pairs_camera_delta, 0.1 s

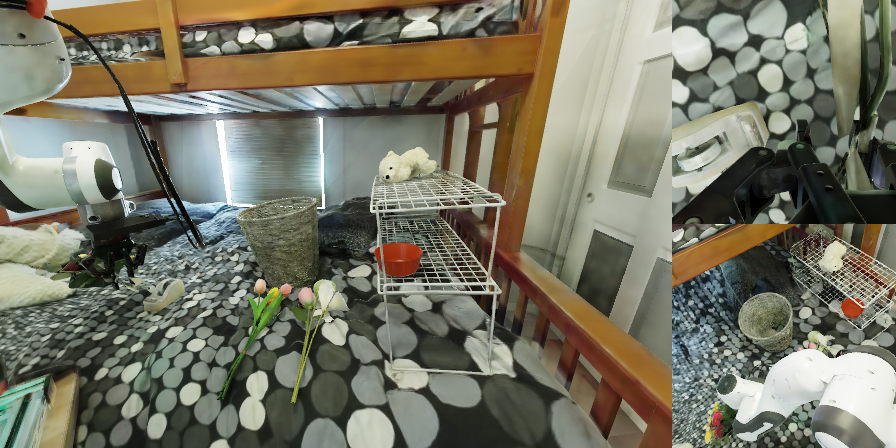R -548 151 693, 4 96 28, -53 26 -81, 33. Camera 476, -1 -95 -30

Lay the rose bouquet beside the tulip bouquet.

position x=+33 y=+0 z=-14 rotation rx=+0.1 ry=+12.3 rz=+5.5 grip=-33
